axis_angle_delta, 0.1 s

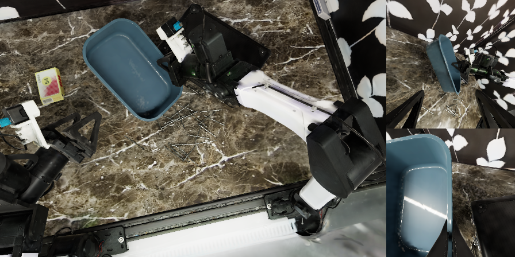R 438 6 133, 50 70 -51, 63 -70 -34, 5. L 292 189 233, 75 -59 -30, -30 -70 65, 92. Camera 126 -9 747, 19 -5 -98, -20 -98 1

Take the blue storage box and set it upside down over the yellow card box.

right position: 0.3 -0.9 3.9; rotation: 0.72 -0.66 0.20 11.7; gripper: 0.0
left position: -0.2 -1.2 0.2; rotation: -0.94 0.27 -0.21 1.9; gripper: 9.2
